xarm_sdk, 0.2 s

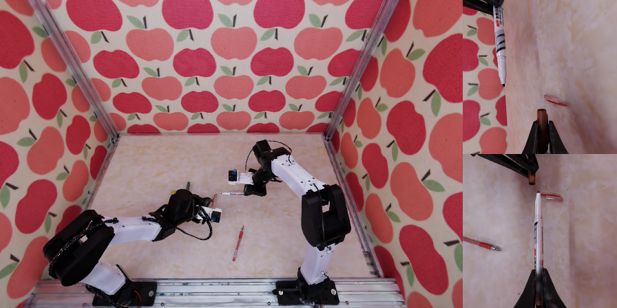R 326 -114 112, -3 44 -90, 100 -2 -4, 9. L 309 41 72, 63 -55 -55, -60 10 -79, 13. Camera -117 -56 886, 64 0 -77, -1 -100 -1
right.set_servo_cartesian([325.6, -113.9, 111.6, -177.7, -26.4, 88.0])
right.set_gripper_position(80)
left.set_servo_cartesian([309.5, 41.2, 71.6, -124.7, -15.2, -120.4])
left.set_gripper_position(120)

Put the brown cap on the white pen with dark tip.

right.set_servo_cartesian([328.4, -111.3, 112.7, -178.6, -26.5, 88.5])
right.set_gripper_position(0)
left.set_servo_cartesian([322.4, 35.6, 106.5, -117.1, -16.3, -121.4])
left.set_gripper_position(0)
